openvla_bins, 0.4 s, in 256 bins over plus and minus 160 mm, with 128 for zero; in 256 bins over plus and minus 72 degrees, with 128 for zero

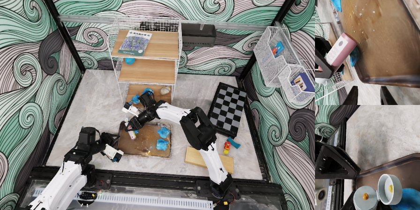R -156 123 893, -80 55 24, 14 -21 97, 28. L -215 179 881, 53 -12 84, -44 81 39, 31. Camera 894, 1 -56 -83

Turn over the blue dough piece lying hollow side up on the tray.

163 119 105 132 128 133 0 149 114 139 123 124 131 106
